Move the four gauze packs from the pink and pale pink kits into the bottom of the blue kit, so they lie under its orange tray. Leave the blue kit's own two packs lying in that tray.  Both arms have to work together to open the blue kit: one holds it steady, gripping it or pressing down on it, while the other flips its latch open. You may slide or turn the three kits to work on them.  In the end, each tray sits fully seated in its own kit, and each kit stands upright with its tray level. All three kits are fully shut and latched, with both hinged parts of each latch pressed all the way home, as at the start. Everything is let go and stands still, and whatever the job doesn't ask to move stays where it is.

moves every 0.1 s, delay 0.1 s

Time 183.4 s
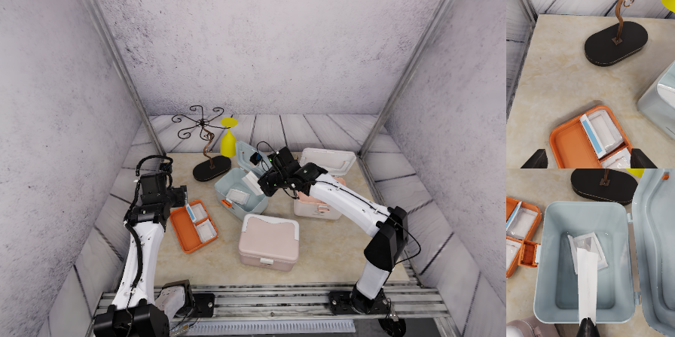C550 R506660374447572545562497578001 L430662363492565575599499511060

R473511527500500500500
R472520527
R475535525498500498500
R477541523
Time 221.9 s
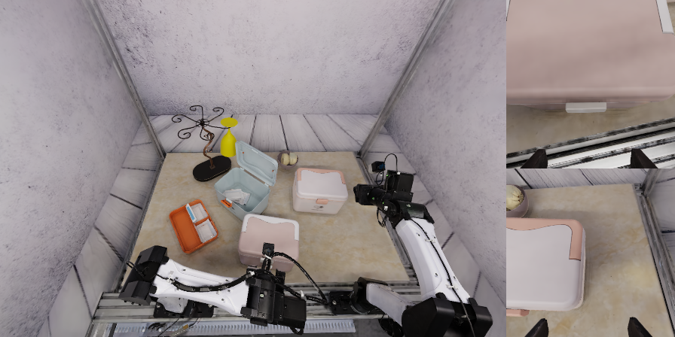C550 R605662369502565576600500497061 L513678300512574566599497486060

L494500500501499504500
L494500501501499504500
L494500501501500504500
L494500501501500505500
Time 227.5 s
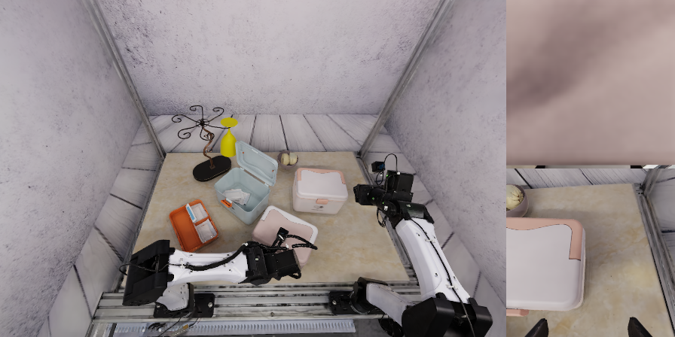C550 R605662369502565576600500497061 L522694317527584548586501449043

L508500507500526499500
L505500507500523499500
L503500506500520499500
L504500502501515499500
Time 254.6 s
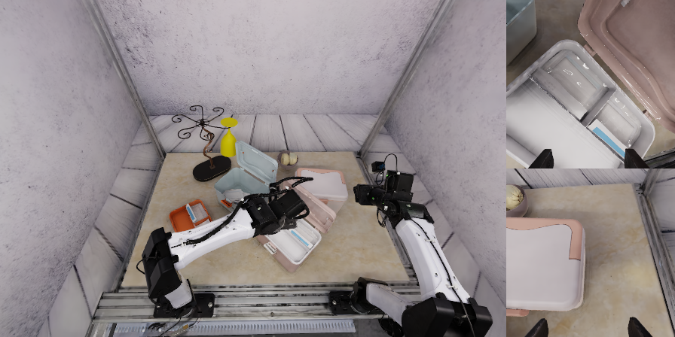C550 R605662369502565576600500497061 L529669341528585545593465508051

L495516504480477499500
L495516503479477499500
L494517503479477499500
L494517503479477499500
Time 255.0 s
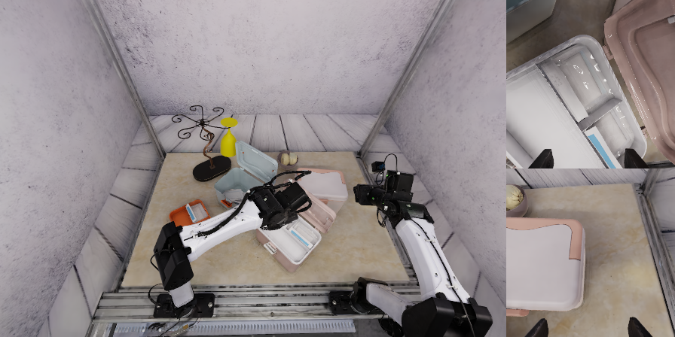C550 R605662369502565576600500497061 L529672344524590537586463534051

L494517502479477499500
L495516501480479499500
L495515501481481500500
L495514500483484501500
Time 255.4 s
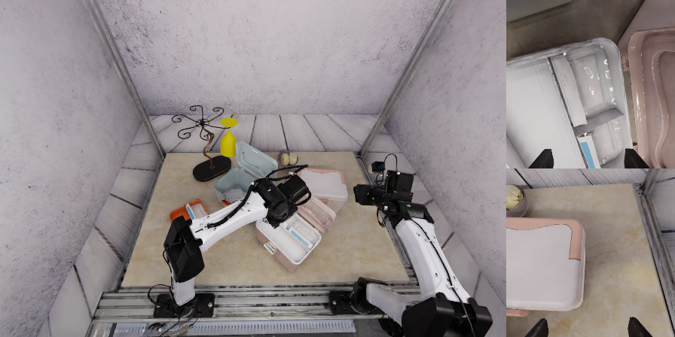C550 R605662369502565576600500497061 L529674346522593528575466556051

L495513501486487501500
L494512501488489502500
L494511502490492502500
L495510501492494503500
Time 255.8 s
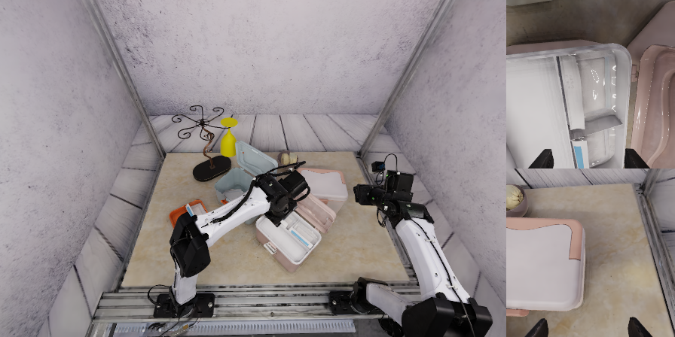C550 R605662369502565576600500497061 L529675348521595524569468565051

L495509499493497503500
L495508497494498504500
L495508497494499504500
L495508498495499504500
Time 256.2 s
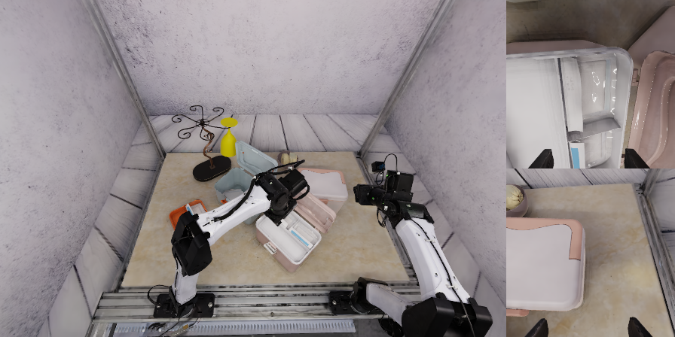C550 R605662369502565576600500497061 L529676348521595523567469567051

L495509498495499504500
L495508498495499503500
L496504498497500502500
L498501498
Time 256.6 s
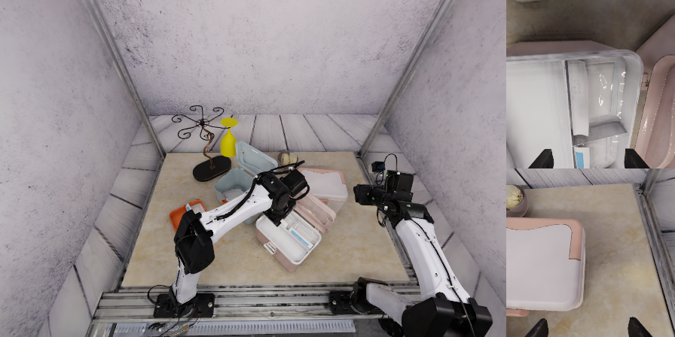C550 R605662369502565576600500497061 L528678347518596519568473569051

hold
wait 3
L503501502501500499500
L505503504502500498500
L507514506
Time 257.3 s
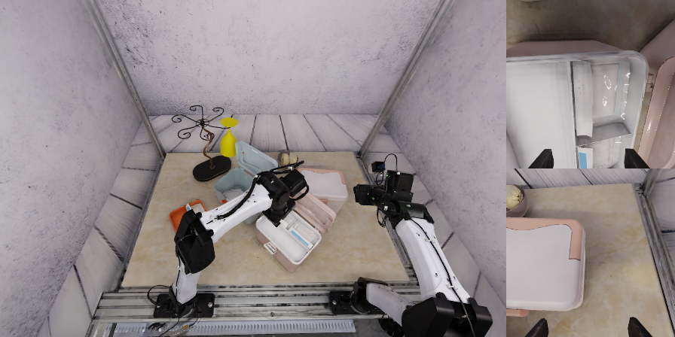C550 R605662369502565576600500497061 L528678347518596519568474569051

L507526506
L505534505500500499495
L504534504500500499495
L504529504
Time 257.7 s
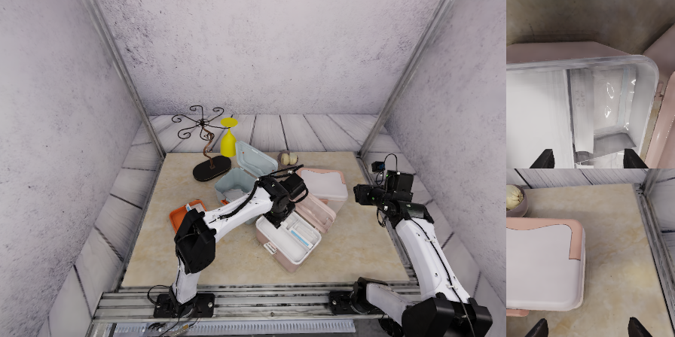C550 R605662369502565576600500497061 L529685348519596519568473569047

L503526504501499499500
L501521502500499500500
L499518501
L498514501
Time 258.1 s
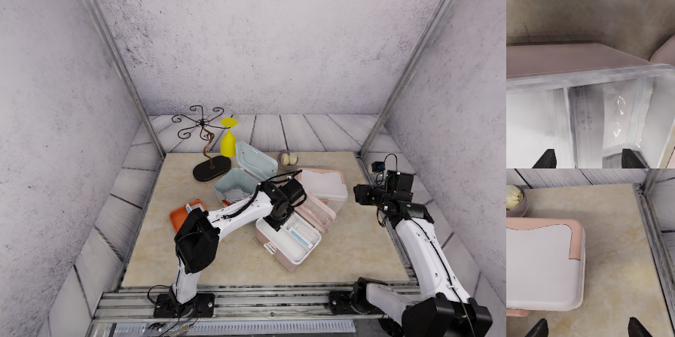C550 R605662369502565576600500497061 L529690348520596519568473568047

L498512500
L499507501500500501495
L498506500500499501495
L494505497499499501494
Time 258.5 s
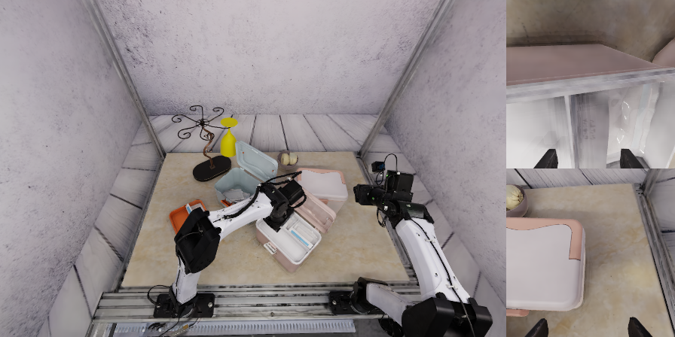C550 R605662369502565576600500497061 L529692348519596519568473568043

L492504494499499502494
L491501493500500501494
L491496494500500500494
L493492495501500500494
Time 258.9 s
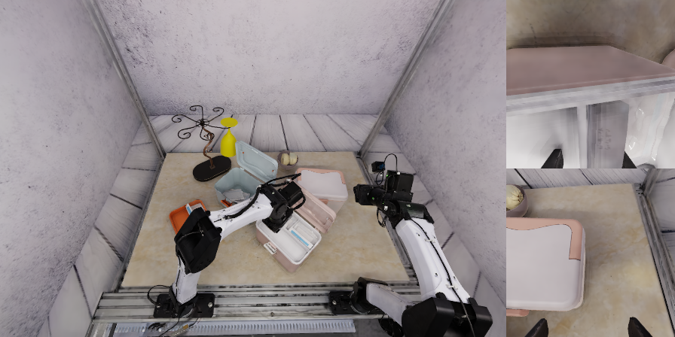C550 R605662369502565576600500497061 L528694347518597518568475569035

L495489496501500499494
L496490497501500499494
L497490497501500499494
L496490497501500499494
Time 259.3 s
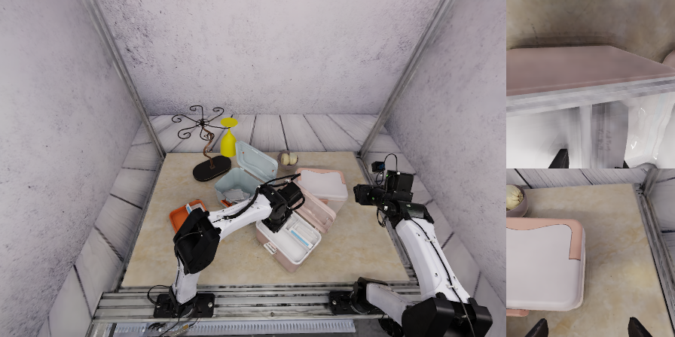C550 R605662369502565576600500497061 L528693347518597518568474569025

L495491496501500500494
L494491496501500500494
L494492496500500501494
L496494497500500501494
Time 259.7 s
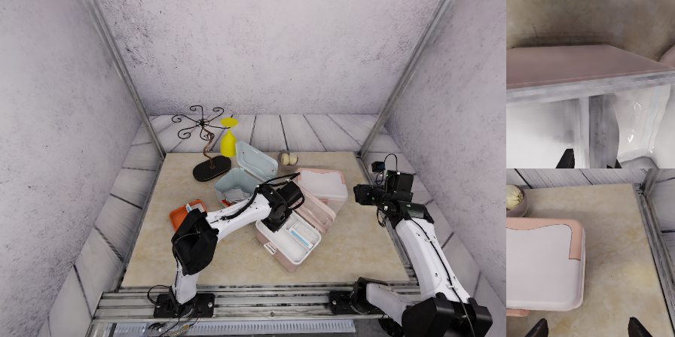C550 R605662369502565576600500497061 L527691346519596519568473569018

L498496499500500501494
L501495501501500500494
L502493502501500500495
L502493502
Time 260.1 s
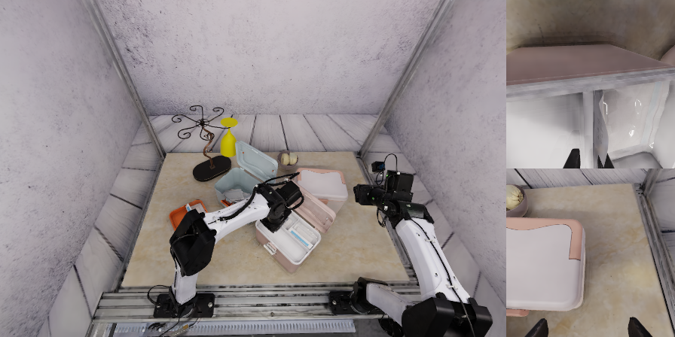C550 R605662369502565576600500497061 L526691346518597518568474569009

L502494502
L502496502
L502497502
L502497502501500499495
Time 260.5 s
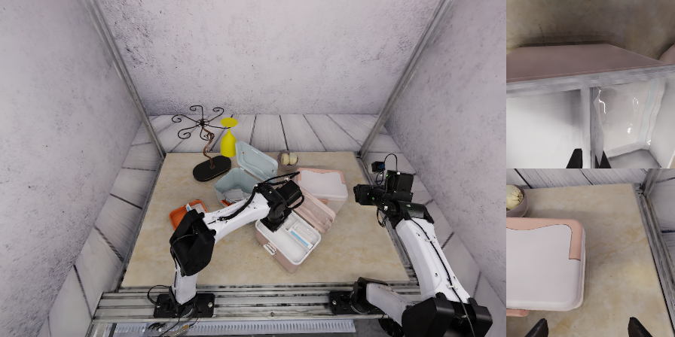C550 R605662369502565576600500497061 L526690346518597518568474569008

L502497502501500500495
L502498502
L502498502
L503499503
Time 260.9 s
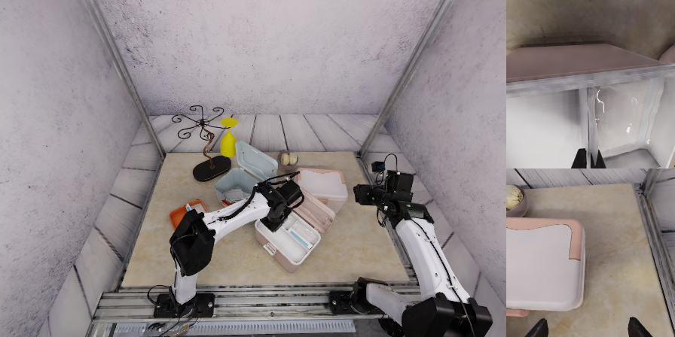C550 R605662369502565576600500497061 L526689346518597518568475569002

L503500503
L503500503
L502501502
L502502502
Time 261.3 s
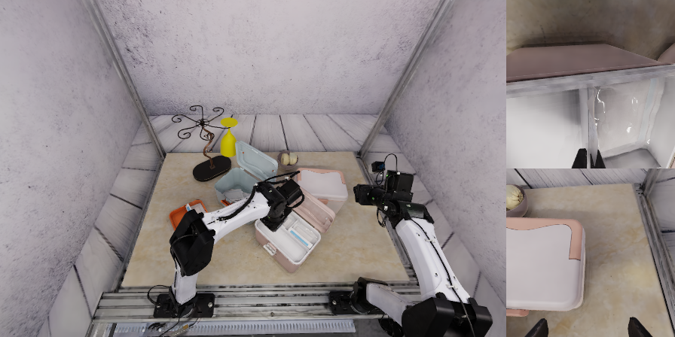C550 R605662369502565576600500497061 L526689346518597518568474569002

L502502502
L502502502
L502502501
L501502501
L501502501
L501501501
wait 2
L500501500500500499507
L500501501500500499507
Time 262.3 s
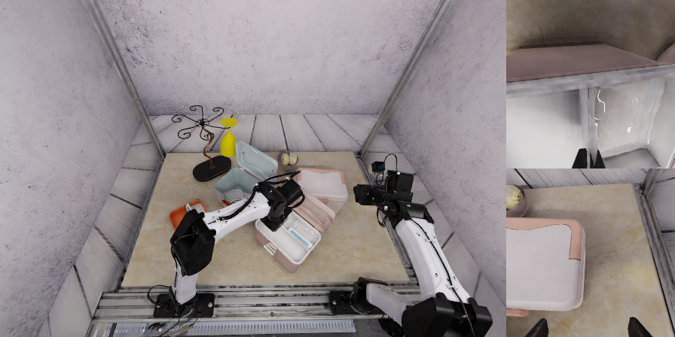C550 R605662369502565576600500497061 L526689346518597519568474569003

L500501500500500499506
L498502497
L496502496
L496503496
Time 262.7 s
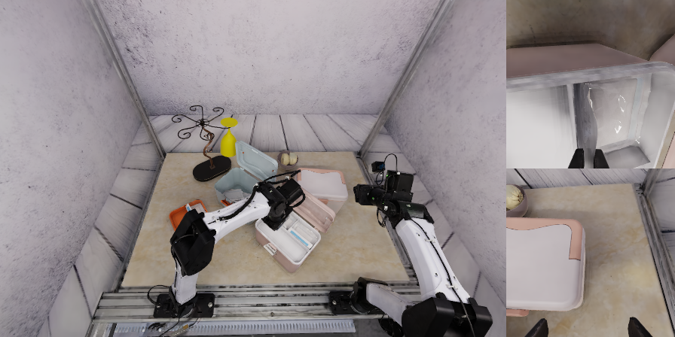C550 R605662369502565576600500497061 L527689347520596520567472568006

L496503496
L496502496
L497499497
L498497497
L499496498
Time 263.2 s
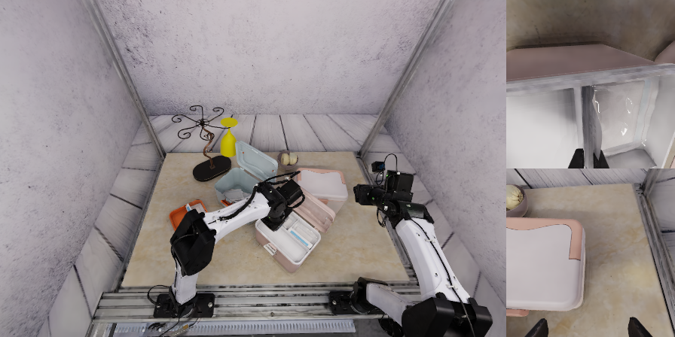C550 R605662369502565576600500497061 L526689346518596519568474569006

L500496499
L501496500
L501495500
L501495500500500499495
